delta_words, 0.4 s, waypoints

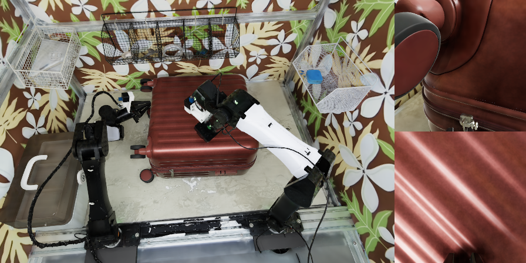R 12 629 392, -30 92 26, 70 2 72, 11. L -238 760 631, 89 -8 45, 45 2 -89, 7. Camera 888, -1 85 53, 100 2 0

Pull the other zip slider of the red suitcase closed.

R right 16 down 24 near 7 tipnear 4 cw 1 tipright 6 close 1 L right 7 down 24 near 92 tipnear 8 cw 4 tipleft 9 close 5
